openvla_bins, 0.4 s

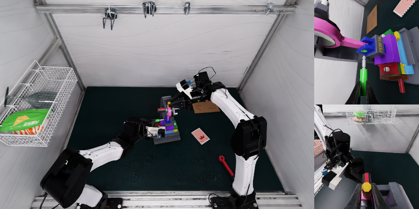R 65 -5 781, -96 26 2, -19 -75 64, 16. L -18 93 858, 57 -34 75, 7 93 36, 12. Camera 877, 1 -64 -77

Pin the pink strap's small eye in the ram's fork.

128 128 128 128 128 128 41 133 127 129 128 128 128 0
